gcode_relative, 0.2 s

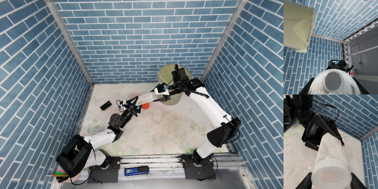R 297 -22 350, 2 89 -46, 88 20 42, 56. L 297 71 306, 72 -63 29, 1 44 90, 55. Camera -137 54 903, 63 0 -78, -2 -100 -1

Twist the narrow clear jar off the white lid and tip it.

T1 G91 G1 X0.0 Y0.0 Z0.0 A0.0 B-0.2 C0.0 S14.1
T2 G91 G1 X0.0 Y0.0 Z0.0 A0.0 B0.0 C0.0 S13.7
